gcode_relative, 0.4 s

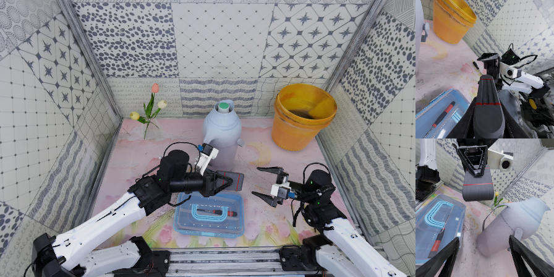R 202 -112 241, 33 94 -6, 75 -22 62, 76. L 175 4 298, 19 -93 -31, -66 -35 67, 26. Camera -133 69 885, 63 -1 -77, -1 -100 0

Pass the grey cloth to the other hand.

T1 G91 G1 X0.4 Y2.7 Z-1.3 A-0.1 B0.5 C-0.4 S75.5
T2 G91 G1 X-1.7 Y-8.8 Z-3.6 A0.0 B-0.1 C-0.3 S12.4
